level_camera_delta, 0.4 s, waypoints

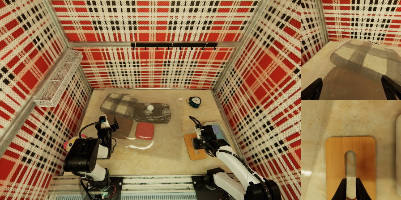R 316 855 334, -5 91 42, 99 1 11, 14. L -283 787 468, -18 11 98, 98 -6 19, 92. Camera 912, 1 78 63, 100 -1 0

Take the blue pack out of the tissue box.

R533426512496500498543 L500500500
